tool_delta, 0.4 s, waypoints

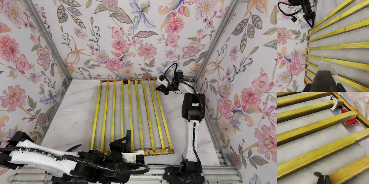R 159 744 683, -81 49 31, 36 0 93, 0. L -40 609 225, 44 39 81, 10 87 -48, 33. Camera 842, 1 75 66, 100 -1 0

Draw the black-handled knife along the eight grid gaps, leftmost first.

R484499507499494503500 L492480552501503513467
